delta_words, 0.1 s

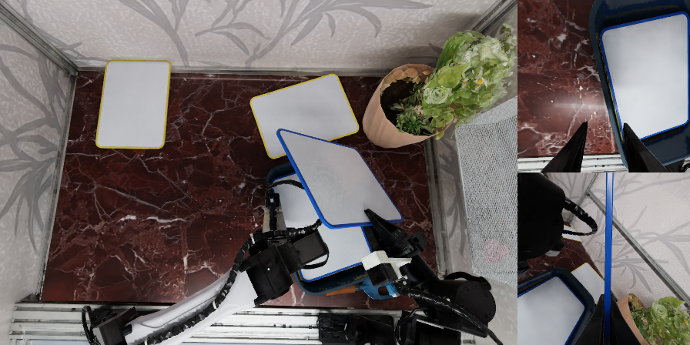R 211 537 25, -56 9 82, 57 -68 46, 5. L 47 705 -13, 9 96 26, 99 -11 5, 43. Camera 828, 0 98 20, 100 0 0

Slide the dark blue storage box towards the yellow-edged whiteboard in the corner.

R right 0 close 5 L right 12 down 12 near 2 tipaway 2 ccw 11 tipright 4 open 1
